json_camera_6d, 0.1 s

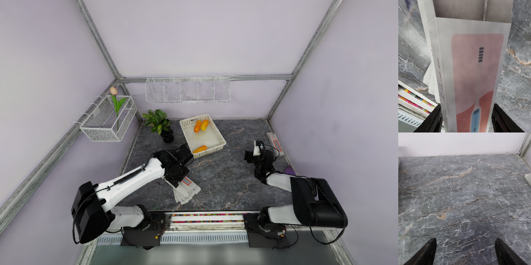R 346 125 816, 3 -38 92, 100 5 -1, 73. L -100 248 664, 8 58 81, 61 -67 42, 54. Camera 791, 0 -64 -77
{"right": {"position": [0.346, 0.125, 0.816], "rotation": [0.040, -0.922, -0.385, 0.999, 0.049, -0.014], "gripper": 0.073}, "left": {"position": [-0.100, 0.248, 0.664], "rotation": [-0.788, -0.458, 0.412, 0.610, -0.671, 0.421], "gripper": 0.054}}

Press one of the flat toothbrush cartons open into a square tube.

{"right": {"position": [0.348, 0.125, 0.811], "rotation": [0.135, -0.936, -0.325, 0.988, 0.153, -0.031], "gripper": 0.072}, "left": {"position": [-0.070, 0.255, 0.662], "rotation": [-0.610, -0.590, 0.529, 0.787, -0.533, 0.312], "gripper": 0.052}}
